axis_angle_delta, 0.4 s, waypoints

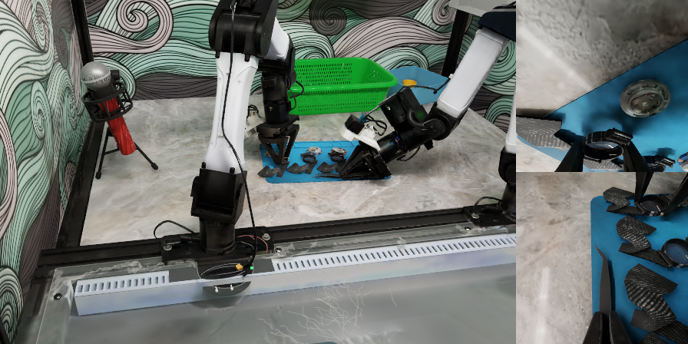R 199 -12 15, 12 81 -58, 99 -15 0, 8. L 284 119 26, -15 -11 -98, 76 -65 -4, 36. Camera -662 364 557, 84 -17 -51, -18 -98 2

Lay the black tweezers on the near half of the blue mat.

right position: 0.0 -0.2 -0.4; rotation: -0.79 0.61 -0.09 1.1; gripper: 2.3
left position: 0.3 -0.2 -0.5; rotation: -0.26 -0.59 -0.77 0.6; gripper: 4.7
